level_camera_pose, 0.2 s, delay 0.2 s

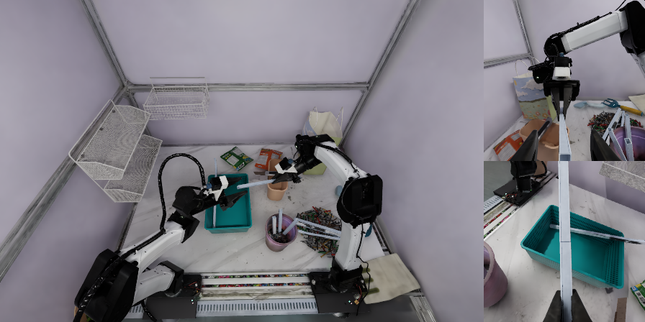R 126 653 451, -83 49 -25, -39 -20 90, 9. L -5 577 376, 92 -14 35, 38 19 -91, 45. Camera 877, 0 76 65, 100 0 0
R532663363417549475461480590009 L499644344592486535538519409045

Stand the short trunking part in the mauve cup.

R531660362415546475461478590007 L499642344592483534537521410046
